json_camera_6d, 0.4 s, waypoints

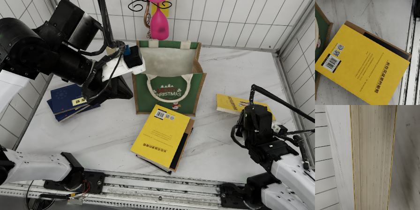R 326 32 741, 25 -41 88, -13 88 45, 13. L -73 -25 492, 65 35 68, 13 83 -55, 0. Camera 742, 1 -55 -84
{"right": {"position": [0.326, 0.032, 0.741], "rotation": [0.959, 0.229, -0.167, -0.134, 0.885, 0.446], "gripper": 0.013}, "left": {"position": [-0.073, -0.025, 0.492], "rotation": [0.751, -0.443, -0.490, 0.128, 0.826, -0.549], "gripper": 0.000}}

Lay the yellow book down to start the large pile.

{"right": {"position": [0.331, 0.030, 0.739], "rotation": [0.949, 0.265, -0.172, -0.155, 0.864, 0.478], "gripper": 0.000}, "left": {"position": [-0.073, -0.025, 0.492], "rotation": [0.751, -0.443, -0.490, 0.129, 0.826, -0.549], "gripper": 0.000}}
